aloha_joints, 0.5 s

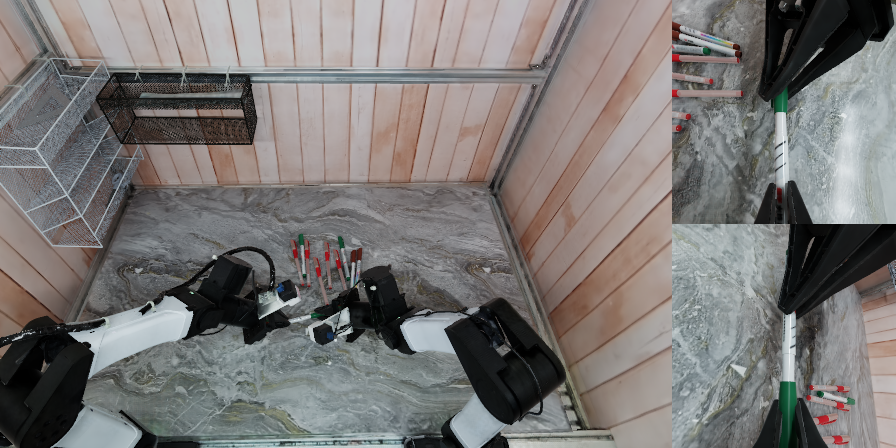R joints 29 92 32 22 -34 -78, 278 -38 70, 30 81 -50, 68 19 70, 11. L joints -33 87 45 -13 29 33, 254 46 80, 16 -67 -72, -97 -25 2, 9. Camera -129 -61 878, 64 -1 -77, -2 -100 0
[-0.567, 1.514, 0.785, -0.234, 0.499, 0.572, 0.09, 0.513, 1.607, 0.559, 0.392, -0.593, -1.367, 0.12]

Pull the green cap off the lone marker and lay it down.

[-0.570, 1.512, 0.782, -0.224, 0.493, 0.560, 0.00, 0.465, 1.590, 0.550, 0.351, -0.648, -1.434, 0.00]
